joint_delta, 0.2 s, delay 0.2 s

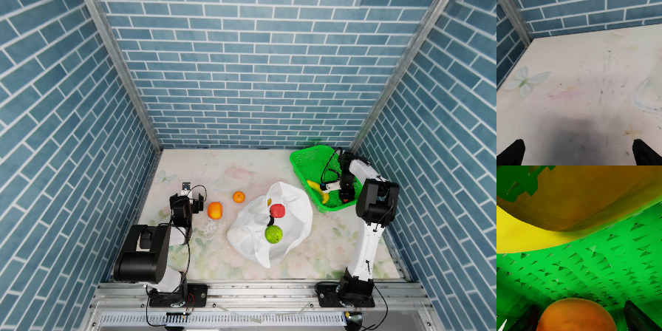R joints -10 132 106 -66 15 -90, 421 -424 22, -8 -24 -97, 98 -18 -4, 73. L joints -1 88 20 44 -10 5, 379 327 80, 91 16 -39, 11 -98 -16, 94. Camera -111 74 889, 64 -2 -77, 0 -100 2

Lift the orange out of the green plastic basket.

R493483485516497498499
